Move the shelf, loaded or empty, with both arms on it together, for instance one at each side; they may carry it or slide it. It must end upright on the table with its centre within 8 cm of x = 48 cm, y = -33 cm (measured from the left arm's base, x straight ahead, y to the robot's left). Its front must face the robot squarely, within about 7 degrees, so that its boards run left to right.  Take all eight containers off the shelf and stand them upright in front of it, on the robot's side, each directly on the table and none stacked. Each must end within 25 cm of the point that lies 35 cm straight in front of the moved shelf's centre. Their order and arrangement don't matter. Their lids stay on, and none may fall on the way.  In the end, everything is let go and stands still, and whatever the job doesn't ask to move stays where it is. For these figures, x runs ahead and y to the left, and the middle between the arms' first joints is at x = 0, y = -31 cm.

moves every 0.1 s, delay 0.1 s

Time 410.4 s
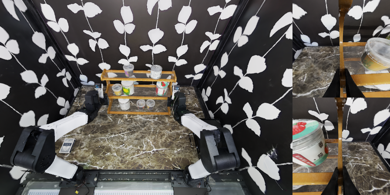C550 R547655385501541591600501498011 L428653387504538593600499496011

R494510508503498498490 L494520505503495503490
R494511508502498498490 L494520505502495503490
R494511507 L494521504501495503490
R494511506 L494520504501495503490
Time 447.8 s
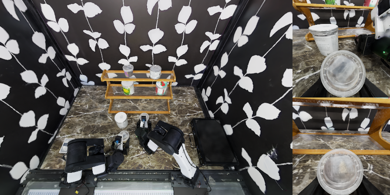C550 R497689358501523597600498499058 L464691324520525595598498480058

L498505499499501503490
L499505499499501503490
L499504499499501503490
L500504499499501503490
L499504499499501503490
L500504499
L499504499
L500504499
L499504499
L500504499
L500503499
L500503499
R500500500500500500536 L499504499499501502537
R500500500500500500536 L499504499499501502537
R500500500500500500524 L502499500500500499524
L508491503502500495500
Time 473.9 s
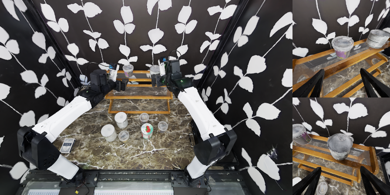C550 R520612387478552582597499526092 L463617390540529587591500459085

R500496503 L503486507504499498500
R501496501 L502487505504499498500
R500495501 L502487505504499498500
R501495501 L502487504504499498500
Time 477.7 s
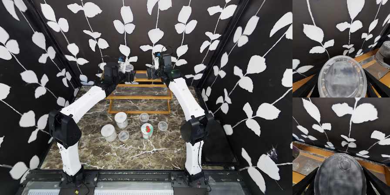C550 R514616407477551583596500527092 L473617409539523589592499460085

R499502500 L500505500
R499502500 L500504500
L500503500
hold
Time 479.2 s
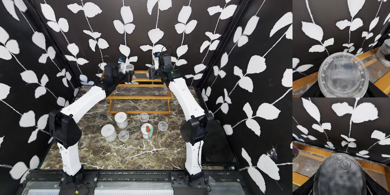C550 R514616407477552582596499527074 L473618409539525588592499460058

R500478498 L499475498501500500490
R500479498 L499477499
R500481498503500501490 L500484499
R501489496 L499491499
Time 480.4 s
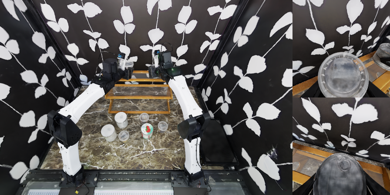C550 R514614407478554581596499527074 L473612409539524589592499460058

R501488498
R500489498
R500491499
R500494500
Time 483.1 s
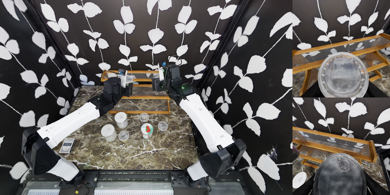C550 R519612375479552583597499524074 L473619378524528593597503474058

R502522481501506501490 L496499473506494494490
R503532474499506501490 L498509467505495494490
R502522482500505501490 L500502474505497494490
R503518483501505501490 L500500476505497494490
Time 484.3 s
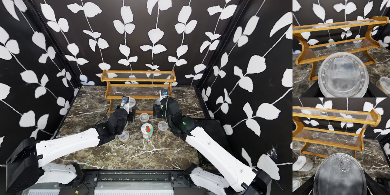C550 R521633350484551584598500518074 L477641353521526594597504477058

R507526480500508500490 L497506477504495493490
R508534473499507499490 L498514471503496493490
R507527480499507499490 L498509477503496494490
R508525481499508499490 L497509478503495493490
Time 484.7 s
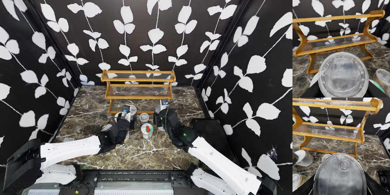C550 R522642340486551585599500516074 L478649343522525594597503477058

R508526480500508499490 L498510477504495493490
R509533473499508499490 L500519471503495494490
R510528479499508498490 L498516478502496495490
R510526481499508499490 L499519480501495496490
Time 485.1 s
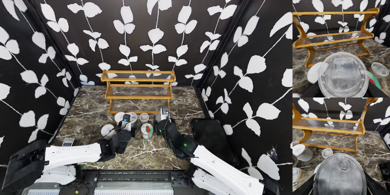C550 R522648333487551585599502514074 L479654336522523595597501477058

R510529480500508498490 L500522480501495495490
R510535475499507498490 L504529475501495496490
R510529481500507497490 L502525480501496497490
R511528487500507498490 L502523482501495497490
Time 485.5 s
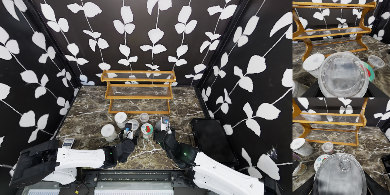C550 R522657325487550585599504513074 L482664327522523595597501477058

R513532490500506498490 L503522482501495496490
R512538489500504498490 L506529478501496497490
R509531491501504498490 L503525482501496497490
R508529494502504498490 L503525484501495497490
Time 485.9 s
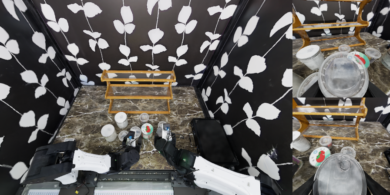C550 R524666321488551585599504512074 L485671321522523595597500477058

R509531495502504499490 L504526483501495497490
R512537495502504498490 L507529481501496498490
R511528497501503498490 L506519486501497498490
R508523499502503498490 L505514491501497497490
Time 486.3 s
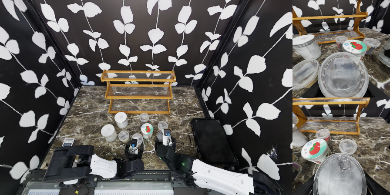C550 R526677318487551585599505512074 L488683314522525594597502477058

R506520500502503498490 L503511494502496497490
R508524499501503496490 L504514494502497498490
R508518499500503496490 L502510496502498499490
R507513500501503497490 L500507499502497498490
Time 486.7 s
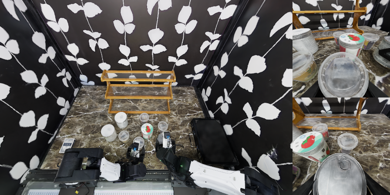C550 R527683318487551585599504513074 L489688312522525594597502477058

R506512500501503497490 L499505500502497498490
R508515499500503495490 L499506500502497499490
R509516499500503494490 L499506500
R509512499500503495490 L499503500
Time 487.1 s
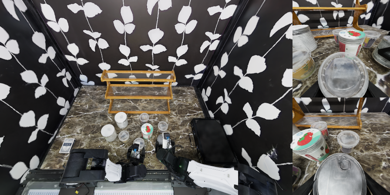C550 R526685318486550585599506513074 L490691312522524595597501478058

R509510499500503495490 L498502500
R510511498500503494490 L498503500501498501490
R512513498499503493490 L497505500
R513513498499503492490 L497506499501499502490
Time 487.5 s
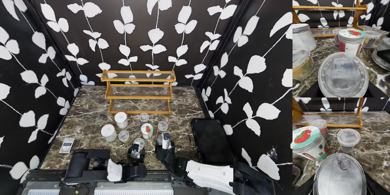C550 R526687318486550585599506513074 L490691313521524595598499478058

R512511498499503492490 L497506499501499503490
R511509498499503493490 L497505499501499503490
R511508499500503494490 L496505499501499504490
R511508499500503494490 L496505499501499504490
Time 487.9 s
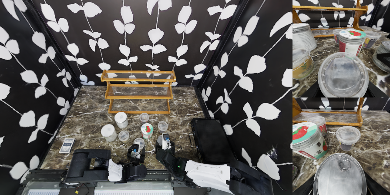C550 R527688317487551585599504513074 L490691313521523595598498479058

R511508499500503494490 L496505499501499504490
R510506499500503494490 L496505499500499504490
R507504499500502496490 L497505499500500504490
R505504498499501497490 L497505499500500504490
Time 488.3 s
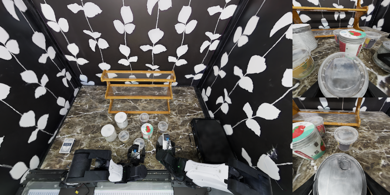C550 R528689318491550586599501510074 L490691313520522595598499480058

R504504498498500497490 L497505499500500503490
R504505497498500497490 L497505500499501503490
R503505497498500497490 L498505500
R502505497498499498490 L498504500
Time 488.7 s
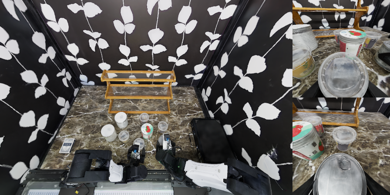C550 R529689318492550586600500509074 L490691312520521596598499480058

R502504498 L498504500
R501504498 L498504500
R501504498 L498504500
R500504498 L498504499
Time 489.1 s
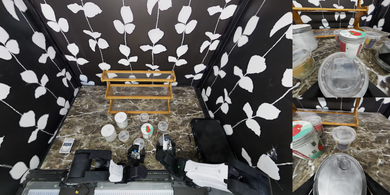C550 R529689317492550586600500509074 L490691312520521596598499480058

R501504498 L498503499
R500504498 L499503499
R500503499 L499503500
R499503498 L499503499
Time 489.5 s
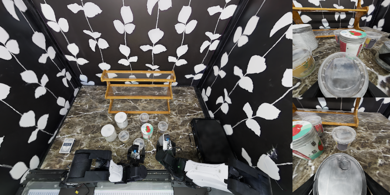C550 R529689317492550586600499509074 L489691312520521596598499480058

R499503499 L499503499
R500503499 L499503499
R500502499 L499503499
L499503499
R500502499 L499503499
L499503500
L499503500
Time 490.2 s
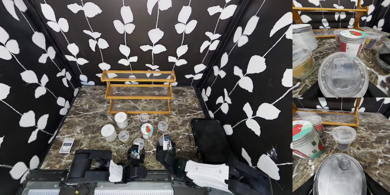C550 R529689317492550586600499510074 L489691312520521596598499480058

R499501500499500500520 L499503499499501502536
R499501500499500500520 L500503499499501502536
R500499501500501500515 L501498500501499500524
R498490505504503503500 L505493501502499497500
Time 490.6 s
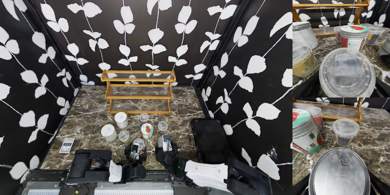C550 R530693315491556582599495514092 L488694312520524595598502479092

R497487507506503504500 L506494501
R497487507506503504500 L505494501
R502489502504505502500 L502493498502498499500
R508493496502505500500 L497492495503497499500
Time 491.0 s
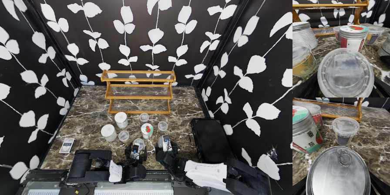C550 R530692315492555583599496512092 L488694312520524595598503478092

R511492487499505498500 L491489486504497500500
R512492479497504496500 L486485477505497501500
R512488476496503494500 L485475470505498501500
R515487475494503493500 L485466469504497500500
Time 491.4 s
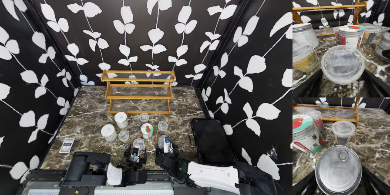C550 R530688312491555583599500510092 L487693307520524595597507477092

R518493482496504492500 L487468481503496498500
R515483488492504491500 L494458493502496494500
R510471493489503491500 L498452501502497494500
R500454502488500494500 L506443512502498492500
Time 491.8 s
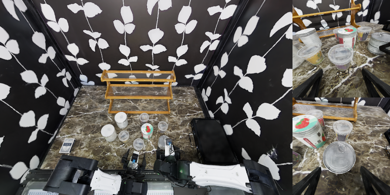C550 R530683307494560580600498509092 L486686299521526594596512475092

R497450509487497496500 L513439522502498489500
R503469508489495494500 L509453522502497490500
R504487502492493493500 L507467516502498492500
R503501497494492492500 L506478507501499492500
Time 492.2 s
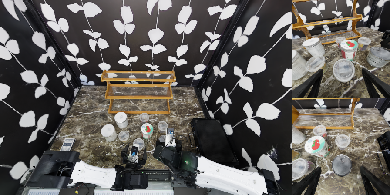C550 R529666312495565576600503505092 L487673305519525595597509478092

R502500497496494495500 L505479506501499491500
R501496500497496497500 L504478506501498489500
R500493502498497499500 L503476507501497488500
R498493501499497499500 L503478506501497488500
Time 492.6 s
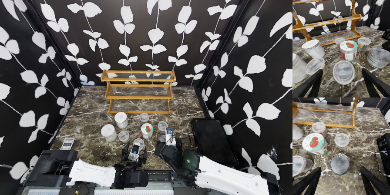C550 R530667312495567574600500508092 L488673306520526594597511476092

R497495500499497500500 L503480505501497489500
R497497499499497500500 L503481504501497489500
R497497499499497500500 L503481503501497489500
R497497499 L503481503502497489500
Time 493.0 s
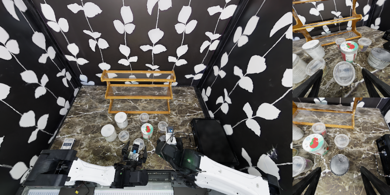C550 R530666312494568574600499508092 L487672306520526594597511476092

R497497499 L504480503502497488500
R498497499 L504482503502498489500
R499497499 L502486503502498492500
L500492502502498495500
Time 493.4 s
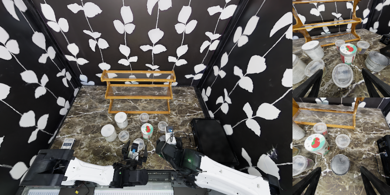C550 R530665312493568573599500510092 L489669307521525594597504477092

L499497501
hold
hold
hold
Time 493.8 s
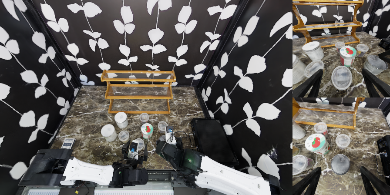C550 R530665312493568573599500511092 L489667307521523595598501479092

hold
L500502499
hold
hold
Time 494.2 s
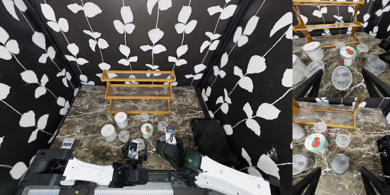C550 R530665312493568573599499511092 L489667307520522595598501479092

hold
L500502500
L500502500
hold
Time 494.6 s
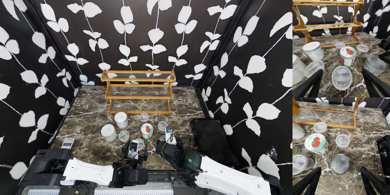C550 R530665312493568573599499511092 L489667307520522595598501479092

hold
hold
hold
hold
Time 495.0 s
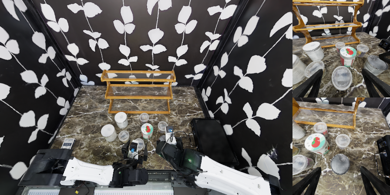C550 R530665312493568573599499511092 L489667307520522595598501479092

done
